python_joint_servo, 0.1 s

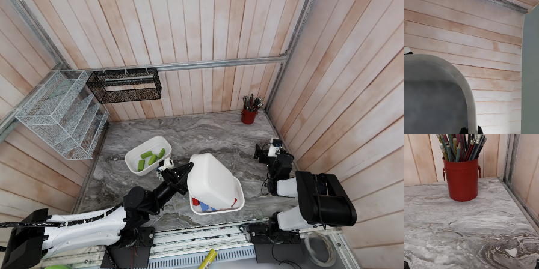R joints -7 87 14 63 -4 2, 371 -338 127, 98 -5 -18, -6 -100 -5, 95. L joints -67 54 17 54 -17 -100, 172 27 310, 62 -73 28, 4 38 92, 6. Camera -88 -21 805, 63 1 -78, -1 -100 -3
right.servo_j([-0.125, 1.517, 0.241, 1.098, -0.069, 0.027])
right.gripper.move(0.095)
left.servo_j([-1.161, 0.938, 0.300, 0.939, -0.288, -1.753])
left.gripper.move(0.006)

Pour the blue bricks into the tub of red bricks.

left.servo_j([-1.160, 0.937, 0.302, 0.925, -0.290, -1.751])
left.gripper.move(0.000)
